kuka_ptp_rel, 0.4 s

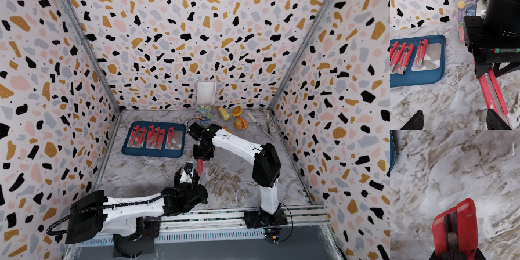R joints 43 115 100 -68 -4 51, 292 -12 109, 4 13 -99, -13 -98 -13, 32. L joints -77 74 38 -13 -61 -38, 205 61 165, 92 -13 -36, -17 -98 -9, 62. Camera -113 73 882, 61 -8 -79, -9 -100 3

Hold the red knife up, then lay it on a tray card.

R: PTP_REL {A1 0.47, A2 2.10, A3 4.96, A4 5.33, A5 -3.60, A6 3.62}
R: GRIP(0.0)
L: PTP_REL {A1 -5.15, A2 3.47, A3 4.65, A4 -12.39, A5 -2.91, A6 -2.45}
L: GRIP(63.1)
